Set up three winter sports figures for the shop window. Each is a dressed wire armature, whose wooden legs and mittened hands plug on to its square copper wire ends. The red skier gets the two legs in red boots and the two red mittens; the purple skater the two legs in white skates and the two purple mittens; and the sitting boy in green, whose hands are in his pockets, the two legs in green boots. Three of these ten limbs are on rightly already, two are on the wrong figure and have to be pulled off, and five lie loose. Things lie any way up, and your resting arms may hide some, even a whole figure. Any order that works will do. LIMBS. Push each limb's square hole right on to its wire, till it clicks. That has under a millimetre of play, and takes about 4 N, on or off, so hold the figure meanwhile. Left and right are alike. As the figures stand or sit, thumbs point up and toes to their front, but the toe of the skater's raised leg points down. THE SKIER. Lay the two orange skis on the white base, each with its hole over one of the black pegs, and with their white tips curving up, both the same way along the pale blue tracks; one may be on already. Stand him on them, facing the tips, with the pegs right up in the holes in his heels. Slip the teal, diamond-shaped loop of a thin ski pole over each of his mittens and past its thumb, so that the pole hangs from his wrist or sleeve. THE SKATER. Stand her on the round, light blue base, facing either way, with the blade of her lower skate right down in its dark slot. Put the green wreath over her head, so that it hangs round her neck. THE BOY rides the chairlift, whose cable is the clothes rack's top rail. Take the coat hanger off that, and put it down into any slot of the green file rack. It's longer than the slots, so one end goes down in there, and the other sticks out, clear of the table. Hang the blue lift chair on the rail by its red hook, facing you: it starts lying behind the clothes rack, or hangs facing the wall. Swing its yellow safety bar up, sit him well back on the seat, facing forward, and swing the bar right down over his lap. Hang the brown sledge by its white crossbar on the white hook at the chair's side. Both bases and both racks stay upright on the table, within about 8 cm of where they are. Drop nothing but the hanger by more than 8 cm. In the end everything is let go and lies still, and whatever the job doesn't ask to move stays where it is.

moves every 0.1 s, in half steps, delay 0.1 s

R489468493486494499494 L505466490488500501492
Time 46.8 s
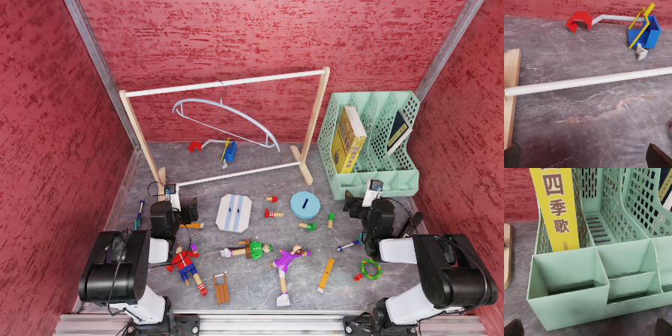C551 R602696382511530595599500488091 L444705378506538592599490497092

R477436486470488499494 L508432479474498499492
R470400459460484498486 L512392459464500502485
R467394430452480497489 L512384439455502503489
R467444392434480495484 L510426406439504508485
R471488370418480496490 L510464382425506508490
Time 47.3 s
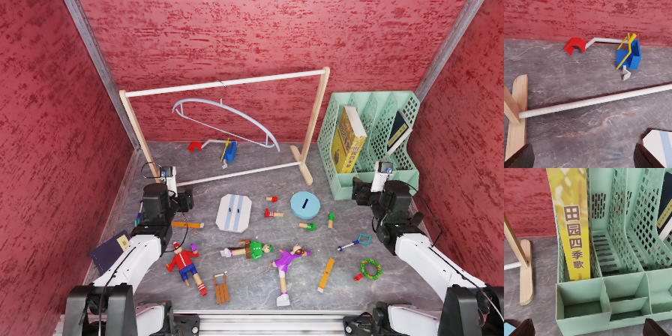C551 R599672379506535593600500494073 L446680376507543590600491497072

R470502360414480495486 L511474370422508512486
R473492354418480496491 L514460367428510513491
R471478354422480498488 L514444365434514515490
R471468354426480498492 L512434365438514516494
R473468356432480499495 L506438364442514514500
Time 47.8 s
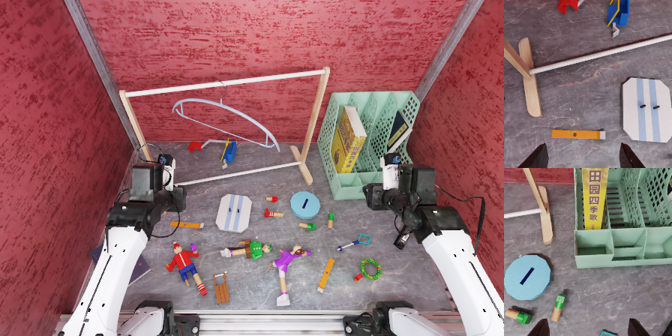C551 R595659361499567574600498504053 L450663358508571570600495493052

R477478357434480499500 L504450366446512515500
R483502388446486498500 L499484395457508512500
R488516420460490498500 L495506427467506509500
R493524449474492499500 L492520457477502506500
R495518467484494500500 L495512475485500505500
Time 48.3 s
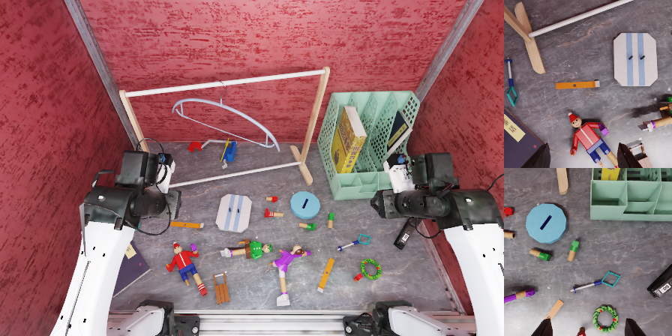C551 R592653344494584554599499511050 L451653342508584553599499487050

R496508479490494499500 L497502486494500503500
R496504483494496499500 L497498490
R497502488 L496494496
R497498494 L498494498
R498496498 L500496500
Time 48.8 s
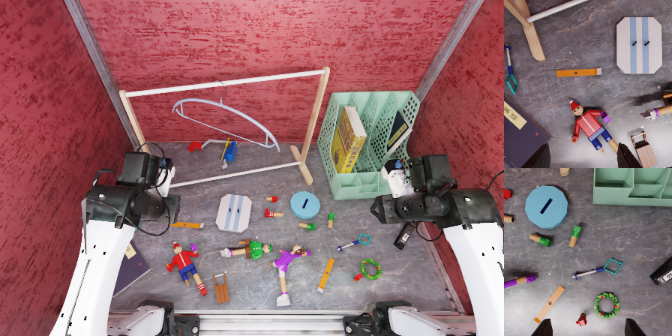C551 R592655341494587548599500513050 L450655340507587549599500487050

R498496500
R498494500
R500494502
R500494502
hold
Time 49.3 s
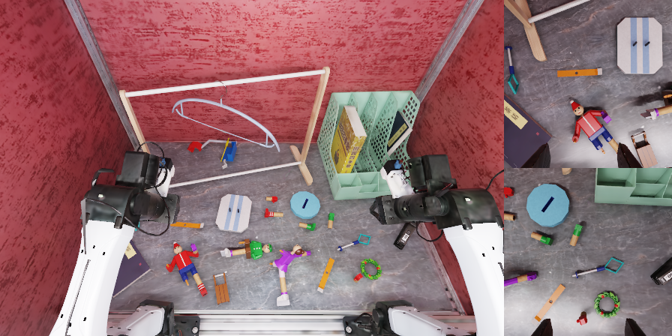C551 R591655341493587548599500514050 L450654340506587549599500487050

hold
hold
R483488524508492505500
R467478549513486509500
R439464580523476514500
R421458604528468517500
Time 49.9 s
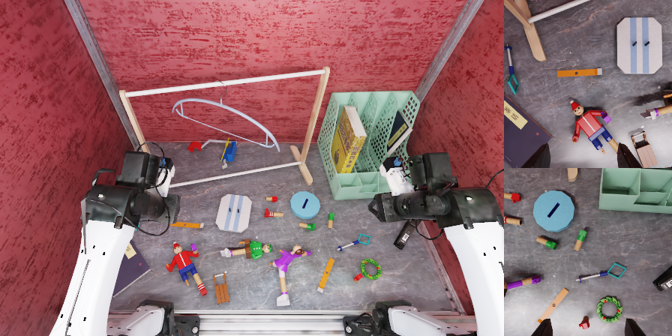C551 R589652344489585551598502518050 L450654340507587549599500487050

R408454615534462520500
R404448617538460522500
R398444614540460522500
R392442614540458524500
R386442611540456524494
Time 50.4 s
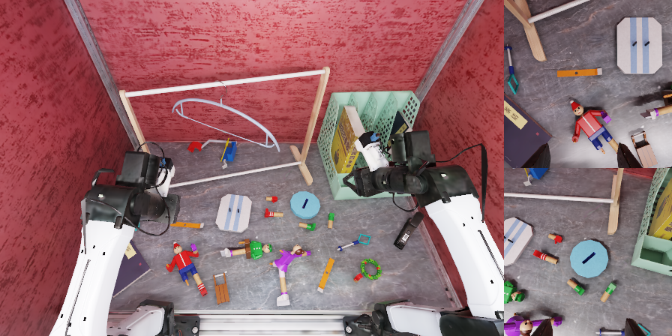C551 R572645362467573560591508540050 L450654340507587549599500487050

R386444607540456524494
R383448601540456524495
R382450594540456524500
R380454590540456524500
R383456586540456524500
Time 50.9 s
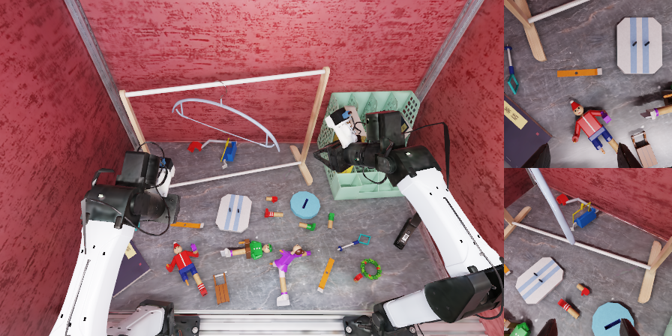C551 R551639380442555560576510564043 L450654340507587549599500487050

R383464580540454524500
R384468574540454526500
R382476568540454526500
R383480562540454526500
R392486553536460524500
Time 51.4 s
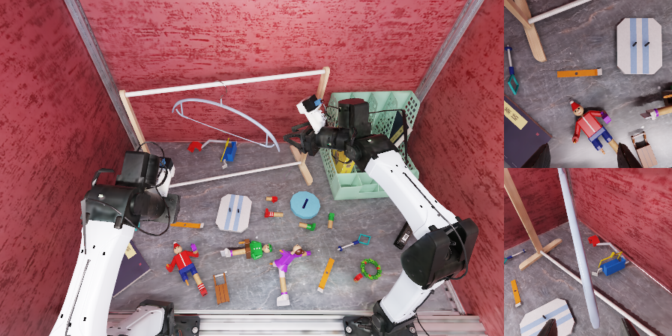C551 R529636394421535550555505583043 L450654340507587549599500487050

R403490546530468519500
R437490530521480514500
R464486516515488510500
R487490509509494507500
R493492509508496505500
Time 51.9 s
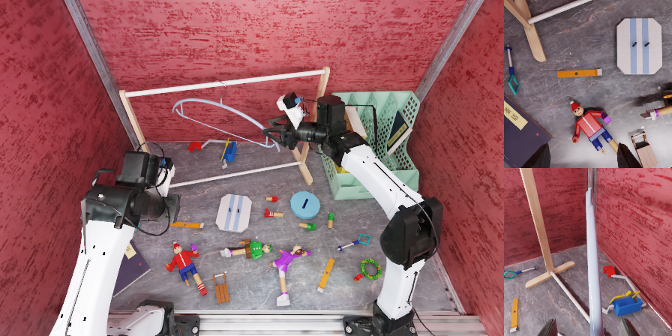C551 R515636400411523540541499591043 L450654340507587549599500487050

R495498510
R497502510
R497506512
R499512510
R499512508
